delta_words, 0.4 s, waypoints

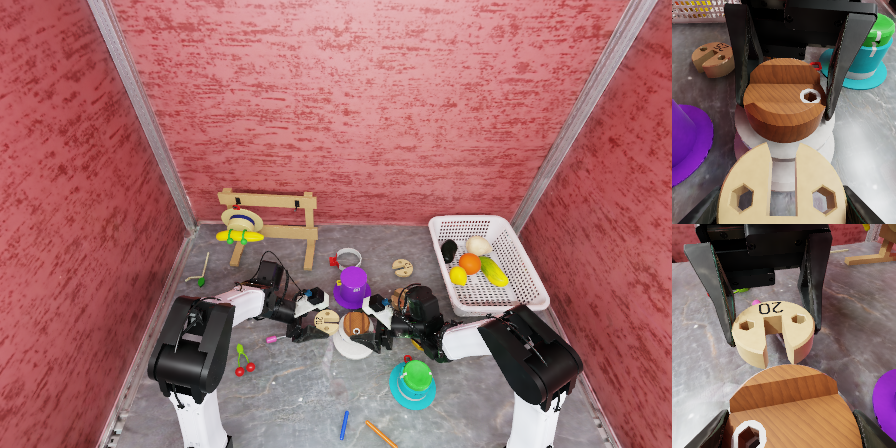R 69 809 417, -93 32 19, 20 1 98, 68. L -18 803 421, 88 48 -2, -1 -1 -100, 65. Camera 888, 1 72 69, 100 -2 0

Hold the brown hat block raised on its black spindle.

R right 2 up 52 away 2 tipaway 1 cw 1 close 5 L right 0 tipaway 0 close 12
